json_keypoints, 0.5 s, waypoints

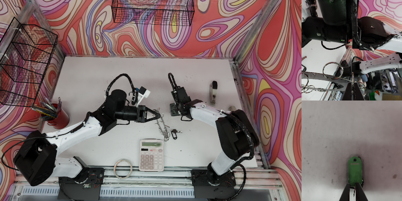R 346 -150 36, 47 9 -88, 17 -99 -1, 7. L 209 -35 227, 1 -98 -21, -38 -20 91, 2. Camera -123 -5 932, 50 0 -87, 1 -100 1
{"right": {"points": [289.8, -161.2, 141.6, 343.6, -137.1, 36.2, 348.1, -163.9, 35.9]}, "left": {"points": [207.6, 82.7, 252.7, 205.2, -36.8, 237.2, 213.3, -32.4, 217.6]}}

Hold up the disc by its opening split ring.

{"right": {"points": [294.3, -163.7, 140.7, 330.8, -144.2, 27.2, 335.4, -171.2, 27.4]}, "left": {"points": [207.6, 82.6, 252.9, 205.5, -36.7, 236.6, 213.0, -32.6, 218.5]}}
